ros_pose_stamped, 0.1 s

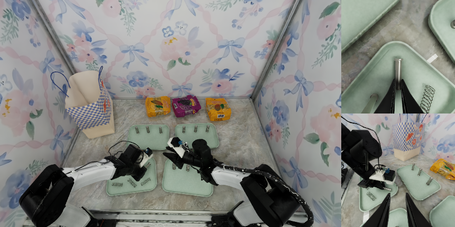R 280 -26 150, 43 87 -25, 89 -45 -1, 31. L 250 107 18, 30 -28 -91, -69 -73 0, 11. Camera -103 -56 878, 64 1 -76, -3 -100 -3
right_pose: {position: {x: 0.2800, y: -0.0255, z: 0.1505}, orientation: {x: -0.676, y: -0.413, z: -0.516, w: 0.326}}
right_gripper: {position: 0.0309}
left_pose: {position: {x: 0.2505, y: 0.1069, z: 0.0176}, orientation: {x: 0.909, y: -0.362, z: 0.194, w: 0.077}}
left_gripper: {position: 0.0113}

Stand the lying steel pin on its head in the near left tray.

right_pose: {position: {x: 0.2798, y: -0.0255, z: 0.1507}, orientation: {x: -0.603, y: -0.512, z: -0.563, w: 0.238}}
right_gripper: {position: 0.0307}
left_pose: {position: {x: 0.2501, y: 0.1070, z: 0.0402}, orientation: {x: 0.910, y: -0.360, z: 0.189, w: 0.078}}
left_gripper: {position: 0.0000}
